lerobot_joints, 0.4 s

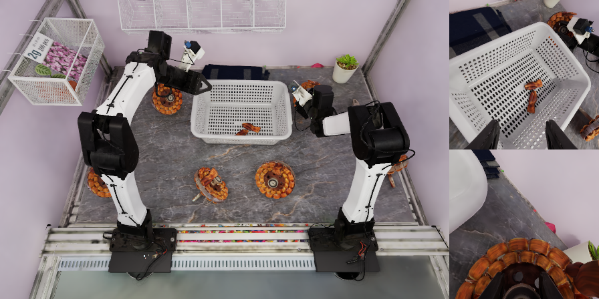R joints 7 114 54 36 4 -44, 522 -253 87, 92 4 -40, 32 -68 66, 31. L joints -10 107 99 -50 39 13, 435 121 229, 31 -69 -65, -64 -66 40, 44. Camera -189 42 872, 51 1 -86, 0 -100 -2
{"right_j1.pos": 7.4, "right_j2.pos": 113.6, "right_j3.pos": 54.1, "right_j4.pos": 36.3, "right_j5.pos": 4.2, "right_j6.pos": -43.9, "right_grip.pos": 35, "left_j1.pos": -9.9, "left_j2.pos": 106.8, "left_j3.pos": 99.3, "left_j4.pos": -49.7, "left_j5.pos": 38.8, "left_j6.pos": 12.7, "left_grip.pos": 49}

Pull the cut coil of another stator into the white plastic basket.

{"right_j1.pos": 7.5, "right_j2.pos": 111.4, "right_j3.pos": 56.9, "right_j4.pos": 34.1, "right_j5.pos": 4.4, "right_j6.pos": -43.8, "right_grip.pos": 0, "left_j1.pos": -10.1, "left_j2.pos": 108.0, "left_j3.pos": 102.0, "left_j4.pos": -52.2, "left_j5.pos": 40.5, "left_j6.pos": 12.1, "left_grip.pos": 48}
